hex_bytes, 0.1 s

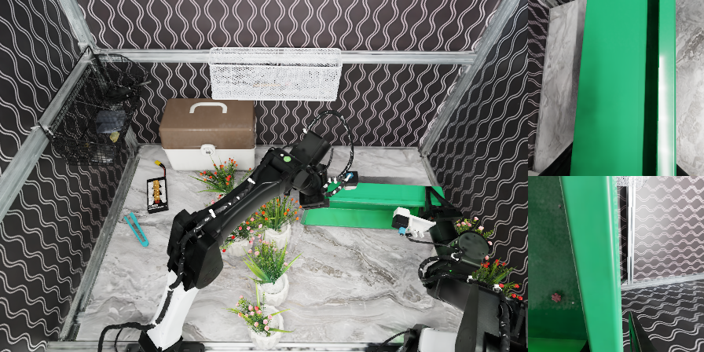R 433 650 476, -8 -18 98, 2 -98 -17, 21. L 167 678 495, 54 80 27, 0 32 -95, 62. Camera 894, 1 77 63, 100 -1 0

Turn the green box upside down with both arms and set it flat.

8047DB7FC8138028015A9800800800800800800C45
